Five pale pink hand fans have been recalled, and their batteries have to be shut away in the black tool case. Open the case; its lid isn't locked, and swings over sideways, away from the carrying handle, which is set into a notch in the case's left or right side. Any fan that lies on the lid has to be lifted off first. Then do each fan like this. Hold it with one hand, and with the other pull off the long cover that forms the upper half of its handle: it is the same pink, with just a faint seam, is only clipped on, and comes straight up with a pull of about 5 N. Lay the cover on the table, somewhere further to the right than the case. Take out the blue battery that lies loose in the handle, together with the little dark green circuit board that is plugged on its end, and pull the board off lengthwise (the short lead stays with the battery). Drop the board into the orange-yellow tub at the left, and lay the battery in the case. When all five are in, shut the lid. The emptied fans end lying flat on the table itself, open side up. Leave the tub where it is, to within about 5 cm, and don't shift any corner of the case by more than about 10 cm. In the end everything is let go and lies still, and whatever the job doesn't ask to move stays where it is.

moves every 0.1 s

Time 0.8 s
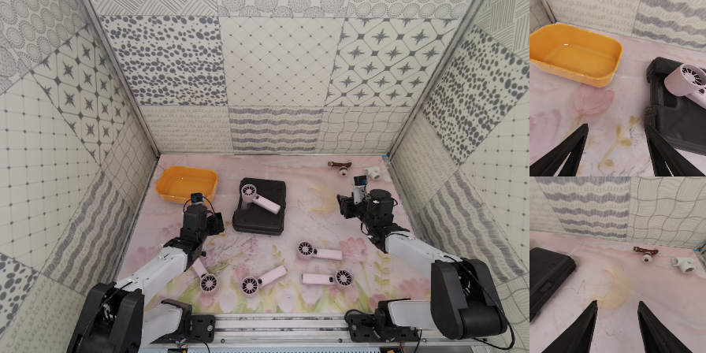C551 R573685378478546586597502524051 L450695361503562578598485509079

R456490495492485495500 L496500461482485498500
R455492496493485495500 L496500461483485498500
R456496498494486495500 L496501460484485498500
R456501498493486494500 L495500460484484498500
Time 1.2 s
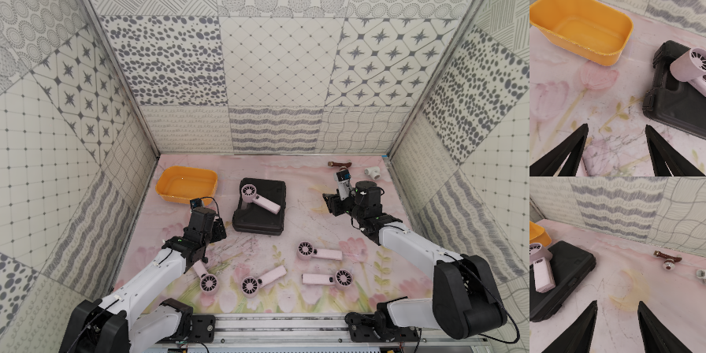C551 R558682378467551579592500539051 L452696350497574567596484521079

R456504498493486494500 L495500460485484498500
R457502499494487494500 L495499461485484498500
R457500500495487495500 L494499460485484498500
R457500500495487495500 L494498460485484499500
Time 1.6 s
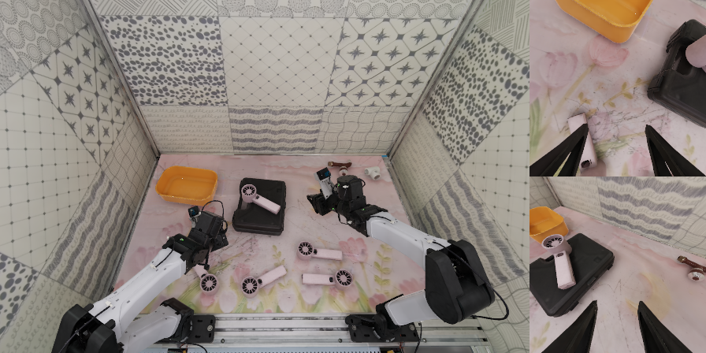C551 R544683378458558570586499551051 L453696340493583555593485535079

R457500500496486495500 L495498460486485499500
R456500500495486495500 L495498459486485499500
R455500499495485495500 L494498459486485499500
R454500498495485495500 L494498459486484499500
